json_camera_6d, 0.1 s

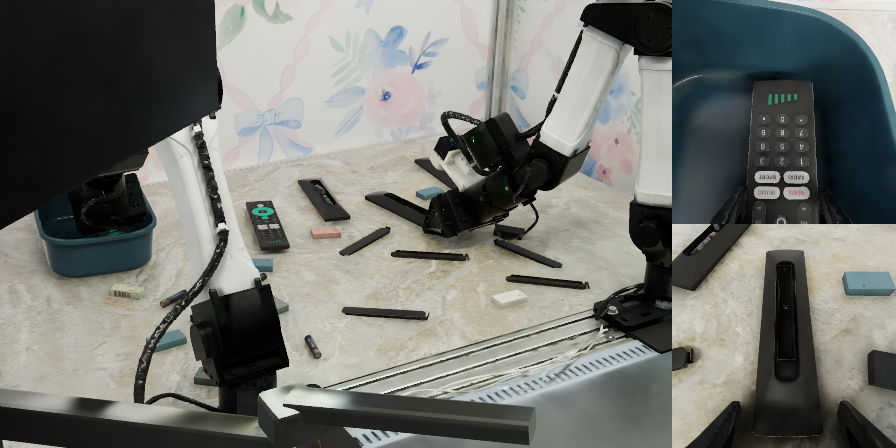R 171 -4 1567, -49 31 82, 79 -23 56, 65. L -340 -1 1501, -14 37 92, 93 -26 25, 44. Camera 639, 1 -92 -40
{"right": {"position": [0.171, -0.004, 1.567], "rotation": [-0.362, -0.923, 0.129, 0.794, -0.233, 0.561], "gripper": 0.065}, "left": {"position": [-0.340, -0.001, 1.501], "rotation": [-0.327, -0.892, 0.312, 0.935, -0.256, 0.247], "gripper": 0.044}}

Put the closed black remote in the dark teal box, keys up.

{"right": {"position": [0.172, -0.002, 1.566], "rotation": [-0.363, -0.923, 0.130, 0.794, -0.233, 0.562], "gripper": 0.033}, "left": {"position": [-0.340, 0.008, 1.500], "rotation": [-0.344, -0.886, 0.310, 0.928, -0.270, 0.257], "gripper": 0.056}}
